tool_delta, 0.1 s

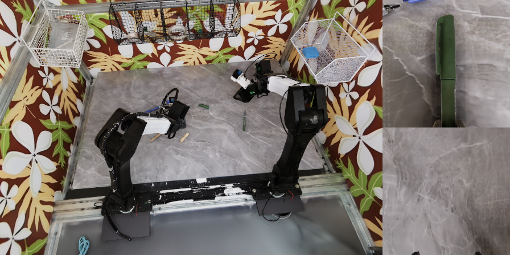R 215 781 647, -48 79 38, 64 1 77, 42. L -95 840 539, -4 78 62, 100 -2 8, 10. Camera 857, -2 86 51, 100 2 0

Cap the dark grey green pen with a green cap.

R502501500499500499501 L499496500502500500490
